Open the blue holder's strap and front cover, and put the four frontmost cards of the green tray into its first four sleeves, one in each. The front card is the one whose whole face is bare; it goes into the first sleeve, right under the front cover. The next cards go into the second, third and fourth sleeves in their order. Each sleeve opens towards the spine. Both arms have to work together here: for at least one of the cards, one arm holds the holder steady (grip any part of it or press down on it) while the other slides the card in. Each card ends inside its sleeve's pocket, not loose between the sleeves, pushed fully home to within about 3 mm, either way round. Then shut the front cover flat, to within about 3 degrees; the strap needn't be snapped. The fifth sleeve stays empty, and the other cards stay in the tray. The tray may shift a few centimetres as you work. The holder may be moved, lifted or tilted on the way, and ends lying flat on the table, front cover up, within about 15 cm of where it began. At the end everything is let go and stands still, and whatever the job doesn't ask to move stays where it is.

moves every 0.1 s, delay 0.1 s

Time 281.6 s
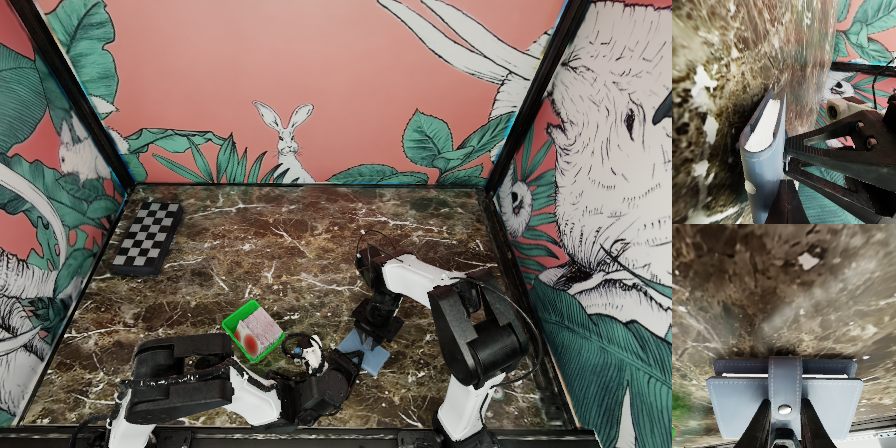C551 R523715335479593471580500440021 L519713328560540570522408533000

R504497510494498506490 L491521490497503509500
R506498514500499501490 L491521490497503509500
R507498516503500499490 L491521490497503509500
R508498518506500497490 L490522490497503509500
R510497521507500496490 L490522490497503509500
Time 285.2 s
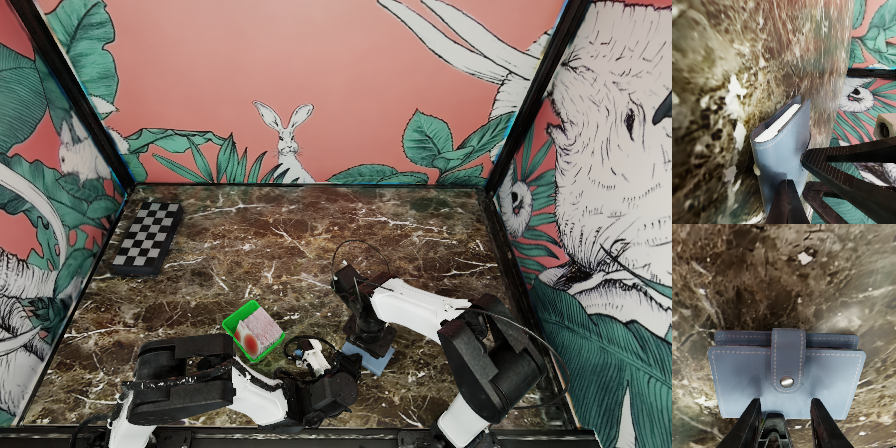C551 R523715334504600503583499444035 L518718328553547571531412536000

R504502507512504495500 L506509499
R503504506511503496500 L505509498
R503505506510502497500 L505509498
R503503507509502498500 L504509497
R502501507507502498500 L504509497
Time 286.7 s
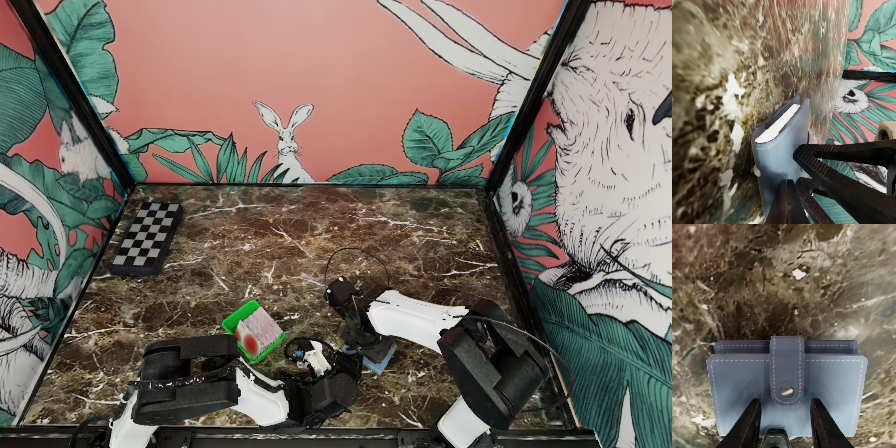C551 R524716335510598515582501442035 L519718328553545572528411536000

L504509497
R500501496 L504509497
R500501494497500501500 L504509497
R500501494497500500500 L504509497
R500501494497500501500 L504509497
R500501495497500501500 L504509497
R500501495497500501500 L504509497
R501498497496499501500 L504502498
R503496500495498501500 L504494499498500500500
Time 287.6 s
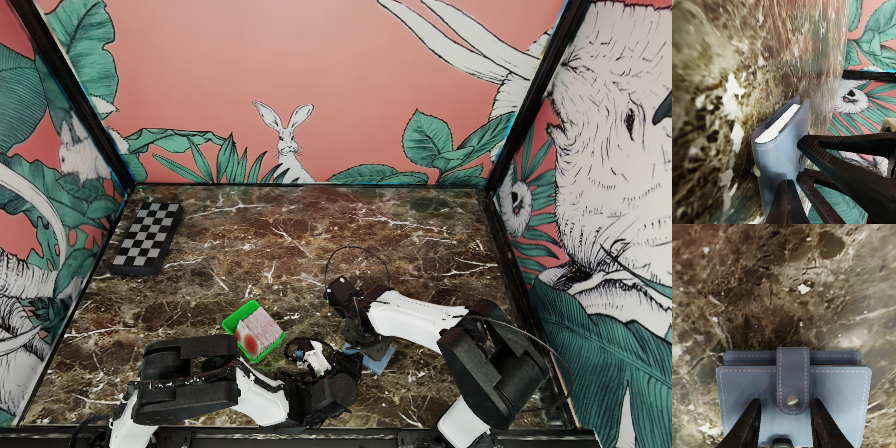C551 R524716337510598517581502442035 L519718328553545572528411536000

R503495500496498501500 L504494500
R502495503498497500500 L507494501
R499495506500497501500 L510493503
R500495507501497501500 L512495504
R499495508502497501500 L513496504
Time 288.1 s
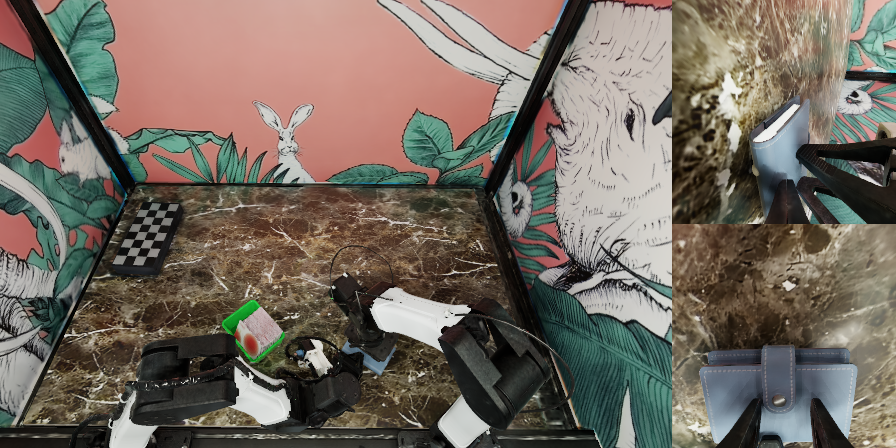C551 R526717335510599511581499441035 L519718329551548572531412537000

R499497508502497500500 L512499504499501497500
R498499508502498500500 L511502503499501496500
R498500508502498500500 L510503502499501496500
R498499508503498500500 L509506502499501496500
R498499508503498500500 L509509501499501497500
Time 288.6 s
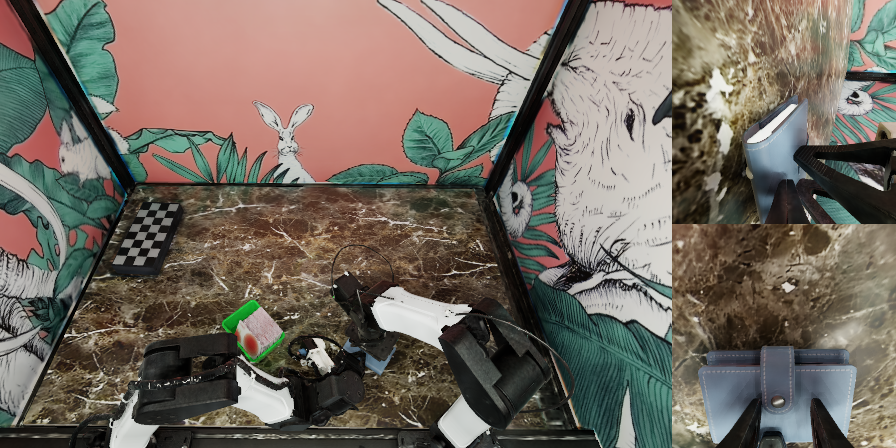C551 R526717335509599511581499442035 L520718329551547572530412536000

R498499508503498500500 L508510501498502497500
R498499508503498500500 L507510500498502499500
R498499508503498500500 L506510499498502499500
R498499508 L505510499498503500500
R498499508 L505510499498503500500
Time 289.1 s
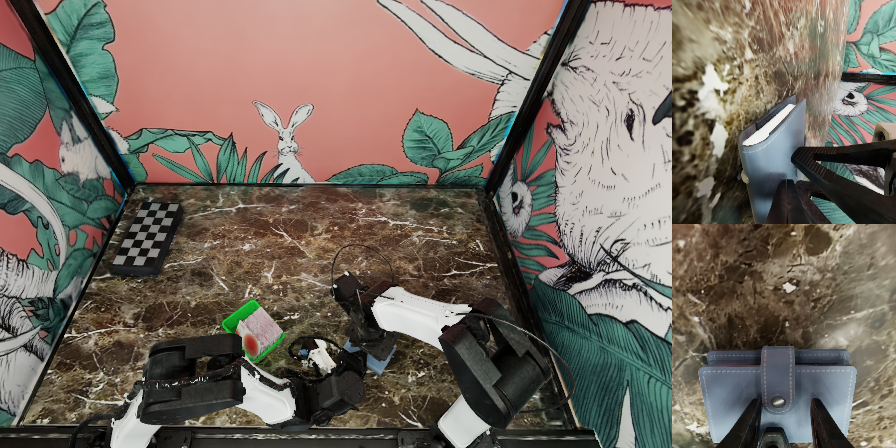C551 R526717335509599511582499443035 L521718330551545573527411536000

R498499507 L505510499497503500500
R499499506 L505510499497503501500
R499499506 L505510499497503501500
R499499506 L505510499497503501500
R499500505 L505510499497503501500
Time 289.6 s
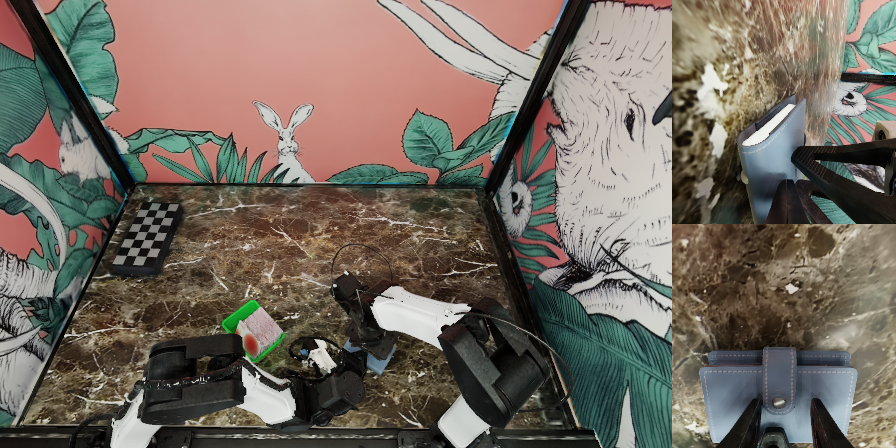C551 R526717336510599511583498444035 L521718330551545573527411536000

R499500504 L505510499497503501500
R499500502 L505510499497503501500
L505510499497503501500
R501499496 L505510499497503501500
R502500495 L505510499497503501500
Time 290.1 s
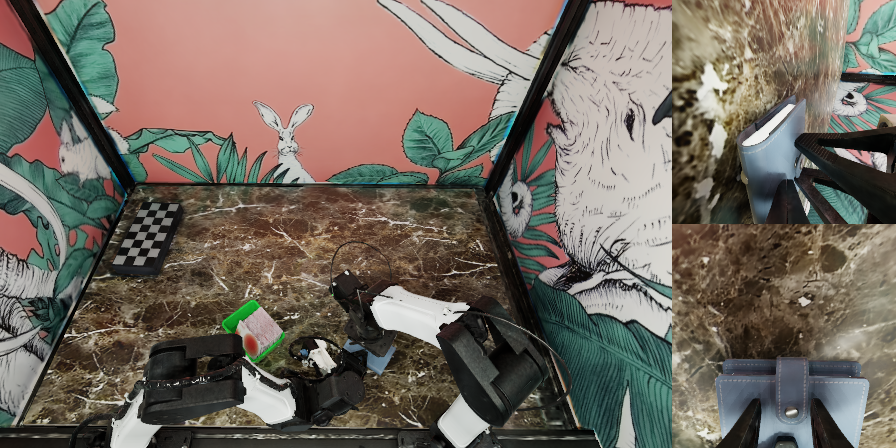C551 R525717338509598515583501444035 L521718330551545573527411536000

R502500495 L504510499497503501500
R501499496 L504510499497503501500
R501499496 L505510499497503501500
R501499496 L505510499497503501500
R501499496 L505510499497503501500
R501499496498501500473 L505510499497503501500
R501500496498500500473 L505510499497503501500
R499499498499500501486 L504510499497503501500
R498500499499500502489 L504510499497503501500
R498500499499500502489 L504510498497503501500
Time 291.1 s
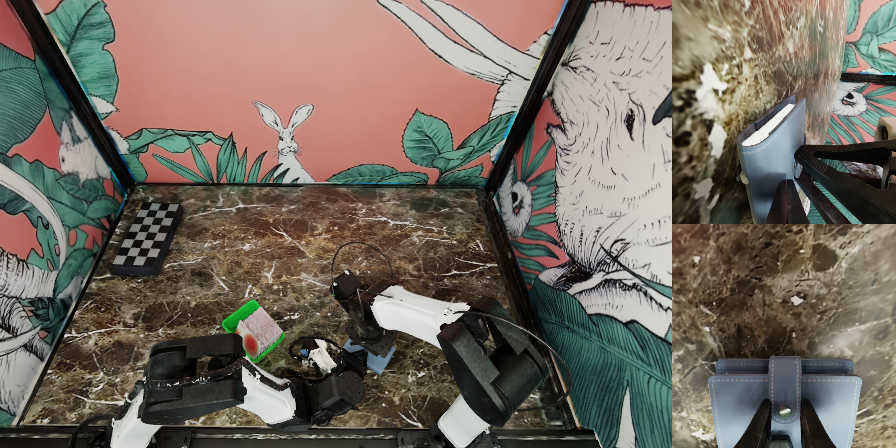C551 R526717338510599514582499443021 L521718330551545573527411536000

R498500499500500501489 L504510498497503501500
R498500499 L504510498497503501500
L504510499497503501500
L504510499497503501500
L504510499497503501500
R499498500497500503490 L504510498497503501500
R500497501494500504490 L504510498497503501500
R500495501492500506490 L504510498497503501500
R499494501490498507490 L504510498498503501500
R498494501488496508490 L503510497498503501500
R498495501487494508490 L502510497498503501500
R497496502486494509490 L502510497498503502500
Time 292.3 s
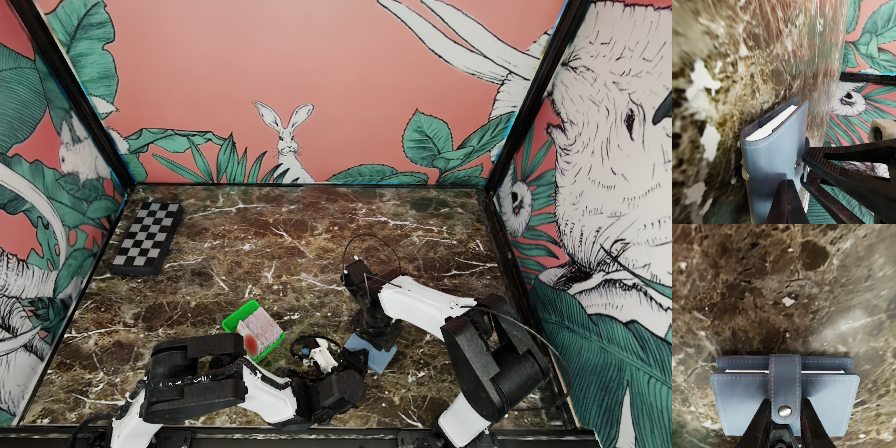C551 R527715338501600502579500439021 L522718330552544573526410536000

R497496502486493510490 L502510497498503502500
R497497501490493507490 L502510496498503502500
R496498501494494505490 L501510496498503502500
R496499500498495502490 L501510496498503502500
R497500501499495501490 L501510496498503502500
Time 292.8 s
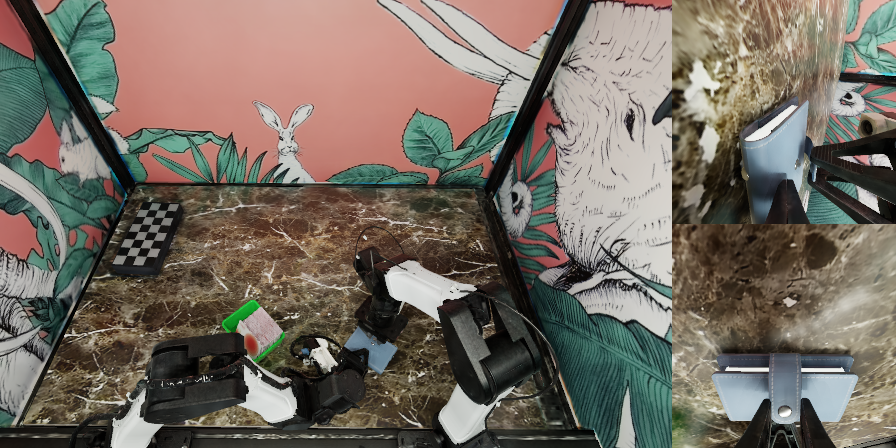C551 R527714338493599491580500440021 L522718331552544573526410536000

R497500501499495501490 L501510496498503502500
R497500501499495501490 L501510496498503502500
R497500501499496501490 L501510496498503502500
R498500501499497501490 L501510496498503503500
L501510495498503503500
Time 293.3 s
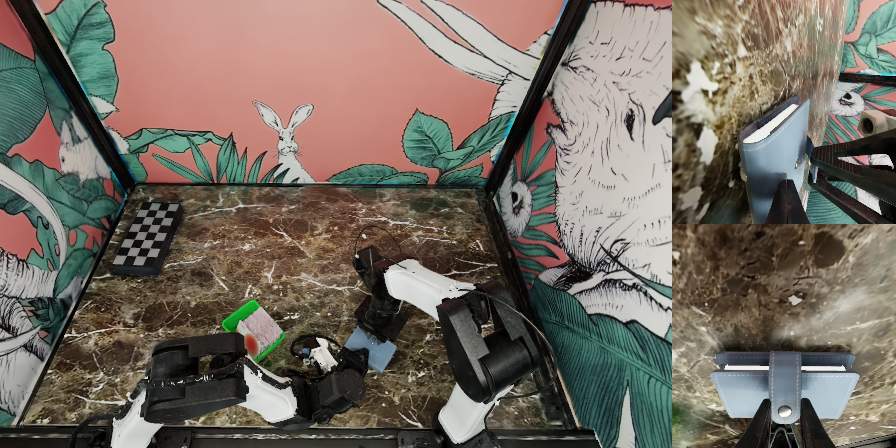C551 R527714339493599490582500443021 L522717331552544573525410536000

L501510495498503503500
L501510495498503503500
L501510495498503503500
L501510495498503503500
L501510495498503503500
L501510495498503503500
L501510495498503503500
R502500503495501503490 L501510495498503503500
R504500505491500507490 L501509495498503503500
R505501507486500510490 L501509495498503503500
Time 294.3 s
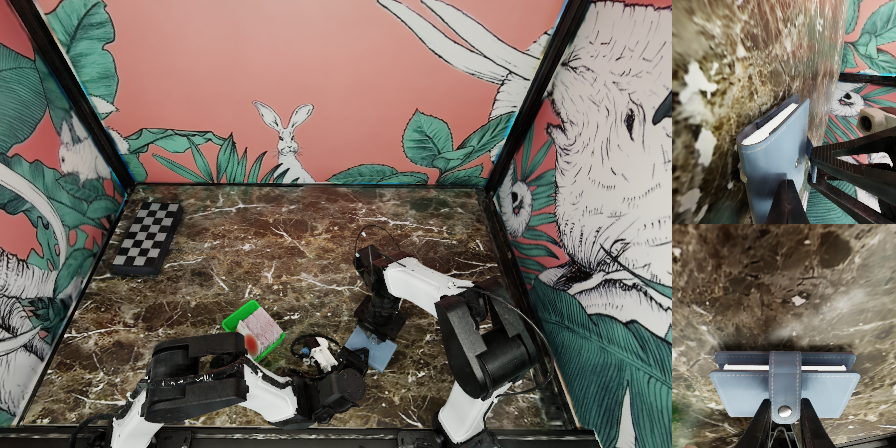C551 R527714339491598484583499444021 L522717331552544573525410536000

R506500508484499512490 L500508494498503503500
R506500509486499510490 L500507494498503503500
R506502509489499508490 L500507494498503503500
R505502507493499505490 L500507494498503503500
R504502507498500502490 L500507494498503503500
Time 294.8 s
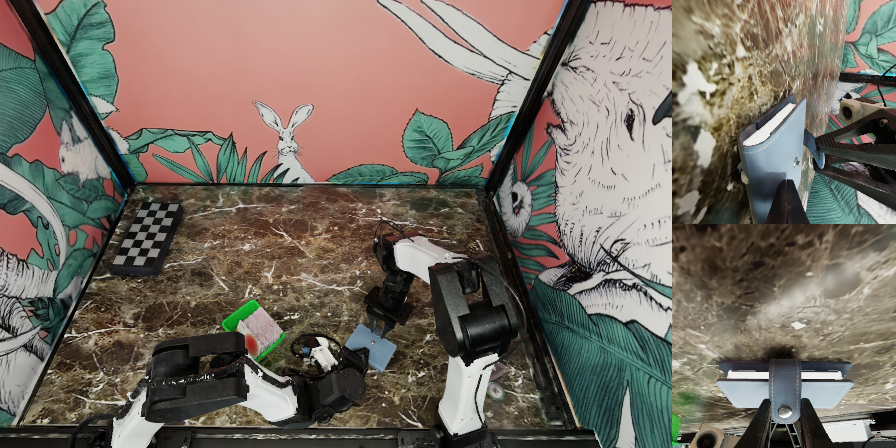C551 R530714342478591466583499444021 L522718331552544573525410536000

R505501507502500500490 L500507494498503503500
R506502510504500498490 L500507494498503503500
R508502512505500497490 L500507494498503503500
R509502513506500497490 L500507494498503503500
R509502513506500497516 L500507494498503503500
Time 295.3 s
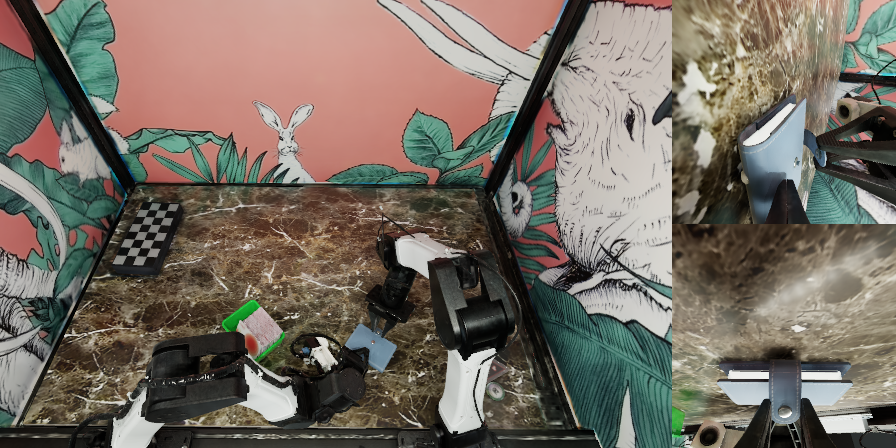C551 R530714342477591465583499444021 L522718331552544573525410536000

R508503513506500496516 L500507494498503503500
R508503512506500496512 L500507494498503503500
R509503505503499496500 L500507494498503503500
R509504502502499496500 L500507494498503503500
R508503501501499496500 L500507494498503503500
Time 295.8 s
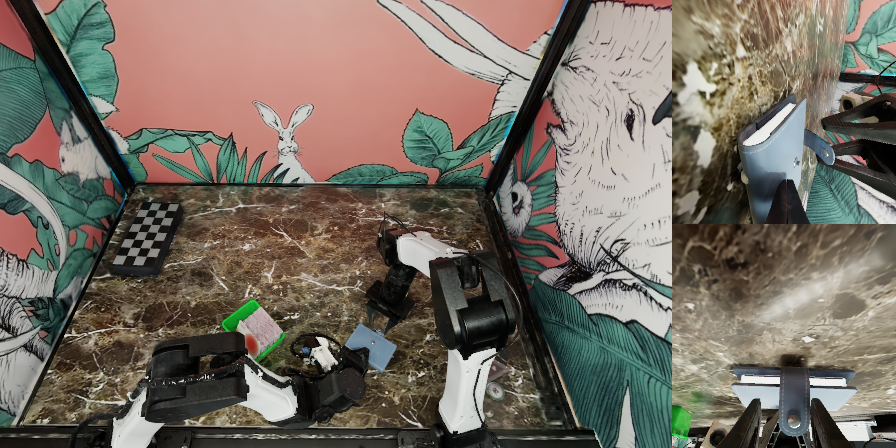C551 R530714346476592469582502443035 L522718331552544573525410536000

R506502499500499497500 L500507494498503503500
R504501497 L500507494498503503500
R503501497 L500507494498503503500
R502501497 L500507494498503503500
R501500497 L500507494498503503500
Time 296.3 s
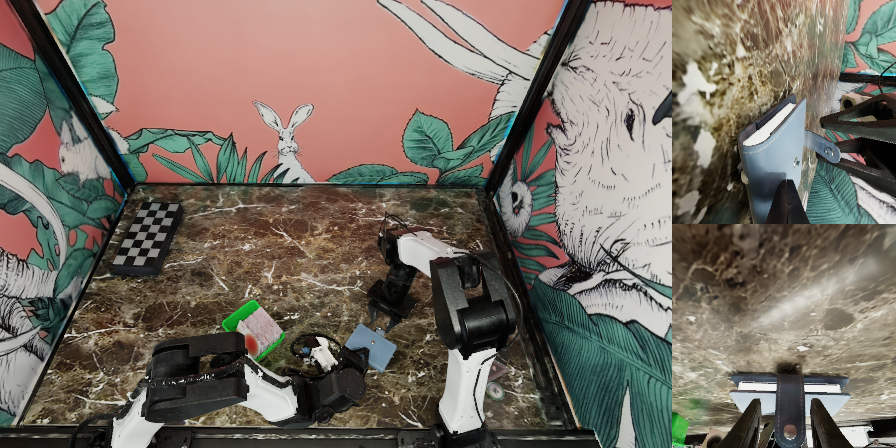C551 R531715347479593471583501444035 L522718331552544573525410536000

R500500496 L500507494498503503500
R500500496 L500507494498503503500
R500500496 L500507494498503503500
R500500497 L500507494498503503500
R500500497 L500507494498503503500
R500500498 L500507494498503503500
L500507494498503503500
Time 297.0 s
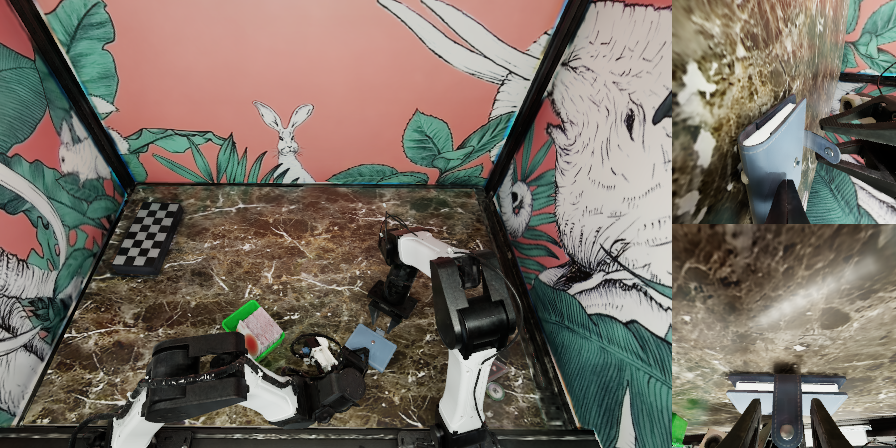C551 R532715346479593470583500444035 L522718331552544573525410536000

L500507494498503503500
L500507494498503503500
L500507494498503503500
R494499492507502499500 L500507494498503503500
R488498484513503498500 L500507494498503503500
R482494480520504498500 L500507494498503503500
R478489484525505497500 L500507494498502503500
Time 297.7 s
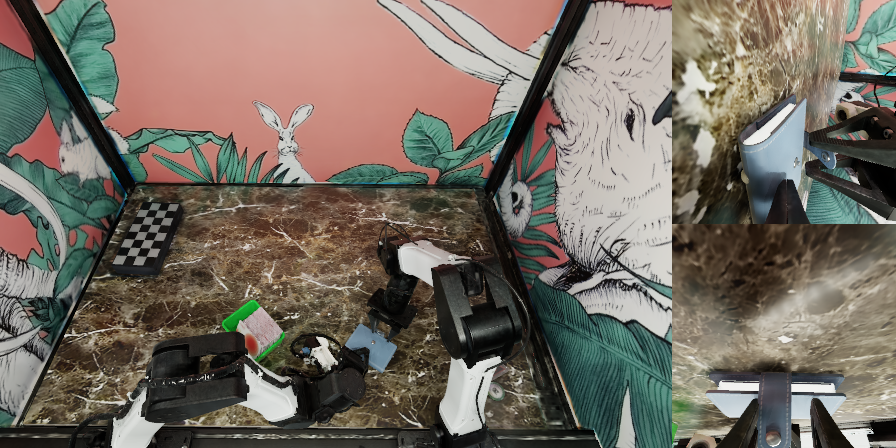C551 R530715339480595476583503444035 L523718331553544573525410536000

R485491495523484501500 L499507494498502503500
R492495506521462505500 L499507494498502503500
R496498514519443507465 L499507495498502503500
R497499513520431508465 L499507495498502503500
R497499511520425508486 L499507494498502503500
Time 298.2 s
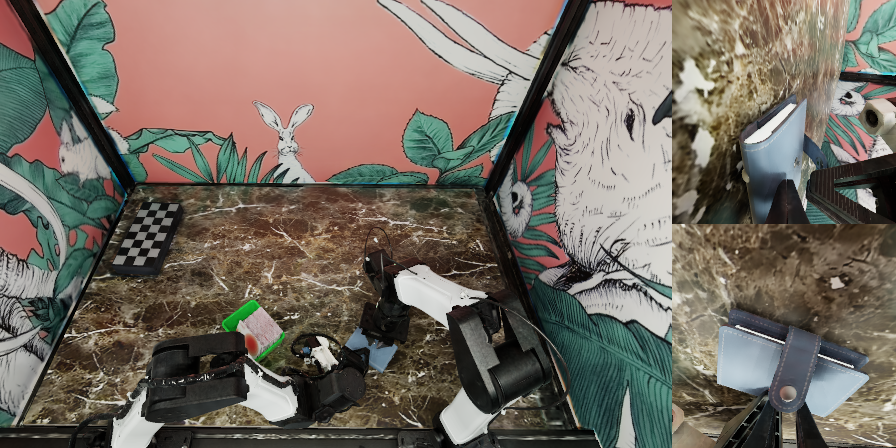C551 R526713335482598488598516486000 L523718331553544573525410536000

R496499511520422509500 L499507494498502503500
R496499509520420509500 L499507494498502503500
R496498509520419509500 L499507494498502503500
R499499514510442513500 L499507494498502503500
R502500518500464515500 L499507494498502503500
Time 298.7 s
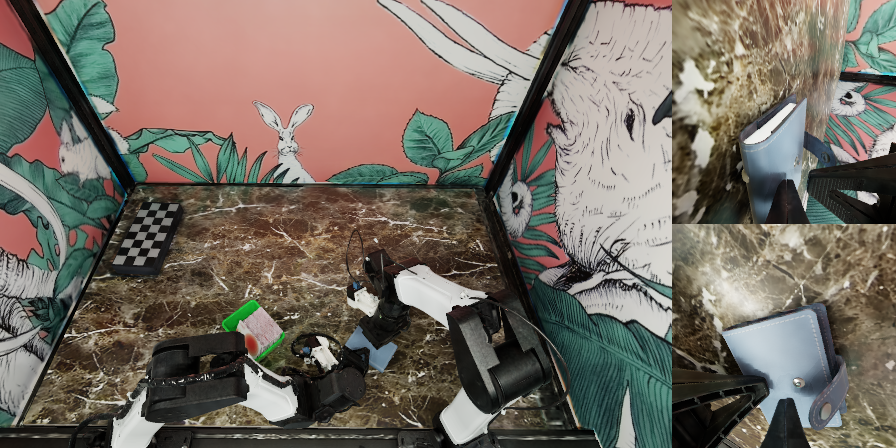C551 R526713335482598488568521570000 L523718331553544573525410536000

R503500522490482517500 L499507494498502503500
R502499522487490519500 L499507494498502503500
R499497516484493520500 L499507494498502503500
R498496512482495521500 L499507494498502503500
R496497507481496521500 L499507494498502503500
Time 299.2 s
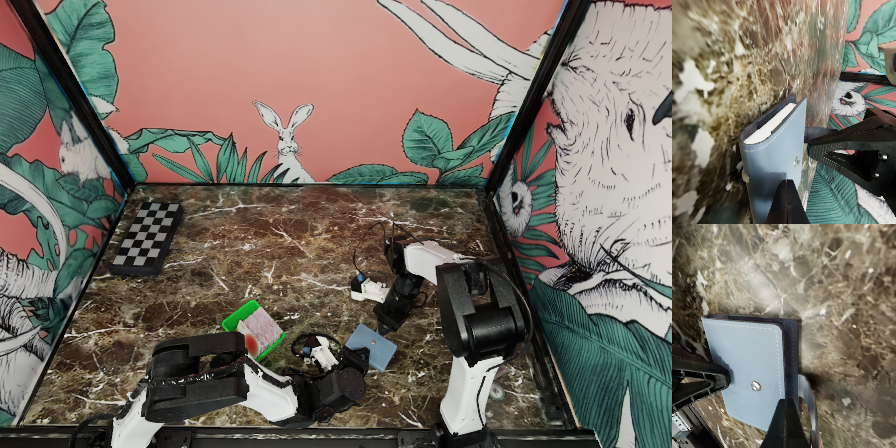C551 R531716344468589468554545571000 L523718331553544573525410536000

R495498503480497521500 L499507494498502503500
R493498499480498520500 L499507494498502503500
R492498498481499519500 L499507494498502503500
R491495498487500515500 L499507494498502503500
R491496496490500512500 L499507494498502503500
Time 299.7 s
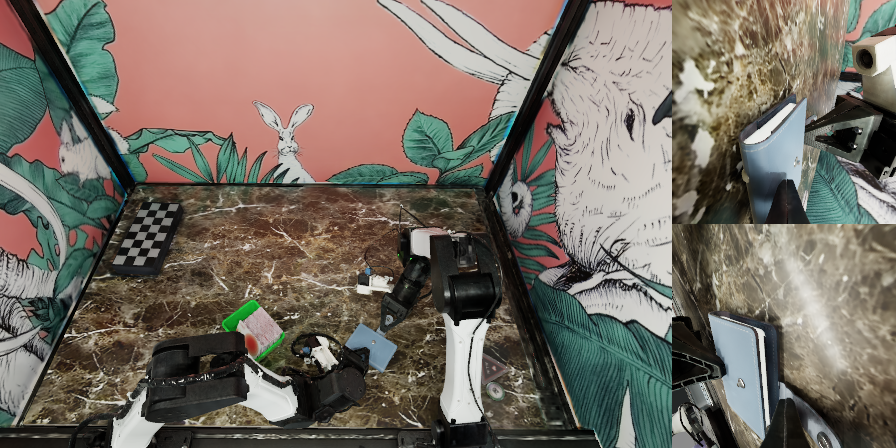C551 R532720346454572447542570558000 L523718331553544573525410536000

R490497496492501510500 L499507494498502503500
R490499496494501508500 L499507494498502503500
R490501496496502506500 L499507494498502503500
R491501497498502505500 L499507494498502503500
R492501498498502504500 L499507494498502503500
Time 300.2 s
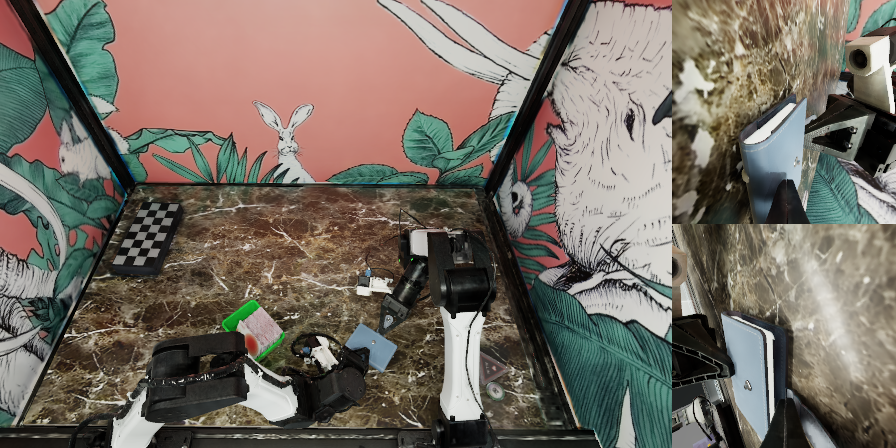C551 R530720344451566443538575554000 L523718331553544573525410536000

R493501499499501504500 L499507494498502503500
R493500500500501503500 L499507494498502503500
R493500500499501503500 L499507494498502503500
R494500501499502503500 L499507494498502503500
R495500501499502503500 L499507494498502503500
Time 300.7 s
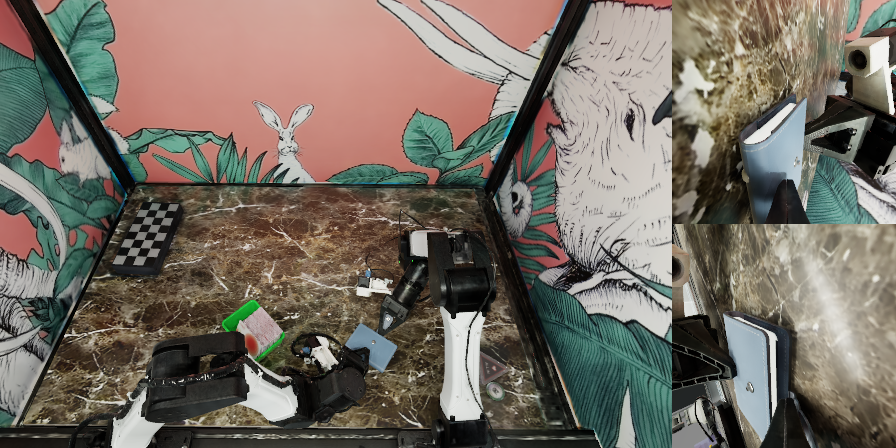C551 R530720344449565443537576553000 L523718331553544573525410536000

R496500501 L499507494498502503500
R497500501 L499507494498502503500
L499507494498502503500
L499507494498502503500
L499507494498502503500
